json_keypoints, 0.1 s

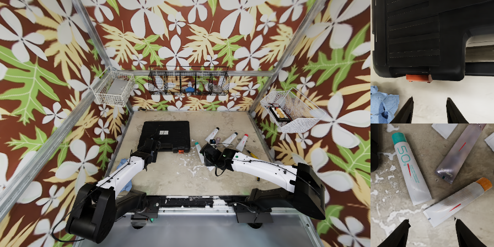R 229 -100 98, 43 1 -90, 3 -100 1, 59. L 268 307 67, 45 28 -85, 0 -95 -31, 45. Camera -45 63 797, 63 0 -78, 0 -100 0
{"right": {"points": [177.8, -100.8, 206.0, 228.0, -60.3, 97.3, 230.1, -139.8, 97.8]}, "left": {"points": [214.1, 274.3, 168.7, 268.0, 276.7, 56.7, 268.2, 338.2, 76.8]}}

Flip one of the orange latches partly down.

{"right": {"points": [177.7, -100.5, 206.0, 227.9, -60.3, 97.2, 230.0, -139.3, 97.7]}, "left": {"points": [209.1, 276.0, 165.9, 258.9, 280.6, 52.0, 259.4, 342.4, 73.5]}}
